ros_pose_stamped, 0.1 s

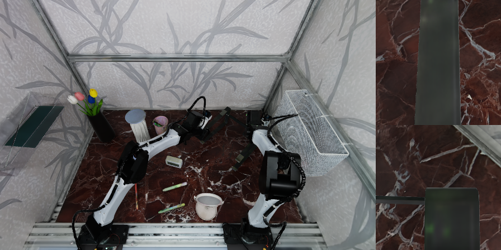R 430 -417 124, 46 -45 -77, -71 -71 0, 49. L 488 -148 106, 54 -54 -64, -70 -71 0, 50. Camera -119 -54 885, 64 0 -77, 0 -100 0
right_pose: {position: {x: 0.4304, y: -0.4169, z: 0.1237}, orientation: {x: 0.868, y: -0.360, z: 0.316, w: 0.129}}
right_gripper: {position: 0.0490}
left_pose: {position: {x: 0.4881, y: -0.1477, z: 0.1058}, orientation: {x: 0.838, y: -0.344, z: 0.391, w: 0.163}}
left_gripper: {position: 0.0496}

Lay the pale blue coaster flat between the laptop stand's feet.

right_pose: {position: {x: 0.4291, y: -0.4177, z: 0.1296}, orientation: {x: 0.869, y: -0.356, z: 0.317, w: 0.130}}
right_gripper: {position: 0.0496}
left_pose: {position: {x: 0.4883, y: -0.1478, z: 0.1016}, orientation: {x: 0.838, y: -0.345, z: 0.390, w: 0.161}}
left_gripper: {position: 0.0501}
